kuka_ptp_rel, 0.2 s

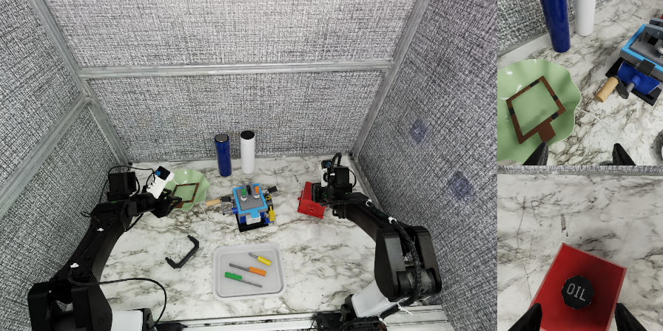R joints 1 90 55 -9 -1 0, 430 -297 139, 73 2 -68, 2 -100 0, 58. L joints 6 79 60 -28 36 30, 371 242 213, 61 -53 -59, -65 -76 2, 50. Camera -124 6 885, 68 -3 -73, -5 -100 -1

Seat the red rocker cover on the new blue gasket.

R: PTP_REL {A1 0.17, A2 1.55, A3 -0.82, A4 2.12, A5 0.16, A6 -0.03}
R: GRIP(58.6)
L: GRIP(49.8)
